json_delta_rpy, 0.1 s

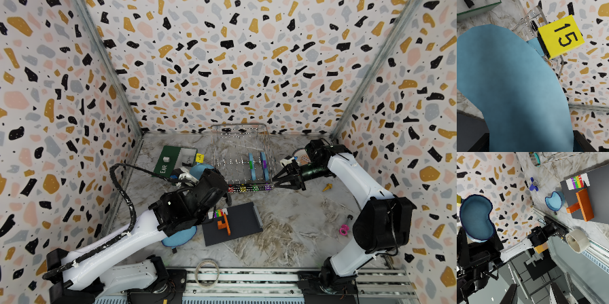R 276 -116 247, -14 92 -38, -31 -40 -86, 27. L 252 117 297, 85 -13 -51, 42 -42 80, 63. Camera -110 67 870, 64 -1 -77, 1 -100 2

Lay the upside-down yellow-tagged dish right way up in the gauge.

{"right": {"grip": 0.28}, "left": {"position": {"x": -7.2, "y": -22.9, "z": -14.7}, "rotation": {"roll": -4.1, "pitch": -2.8, "yaw": -1.8}, "grip": 0.48}}
